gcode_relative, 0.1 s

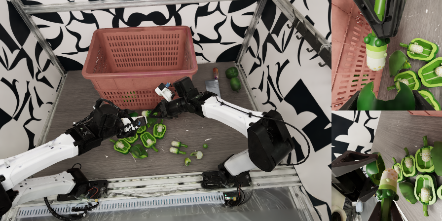R 234 -12 200, 4 86 -50, 34 -48 -81, 12. L 236 73 174, 62 -52 -58, -75 -17 -64, 66. Camera -186 -45 841, 57 -3 -82, -7 -100 -2

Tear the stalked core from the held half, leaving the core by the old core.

T1 G91 G1 X-2.1 Y-7.2 Z-5.1 A-2.3 B-1.7 C-0.6 S0.0
T2 G91 G1 X2.6 Y1.2 Z8.4 A-0.5 B0.7 C1.3 S62.8
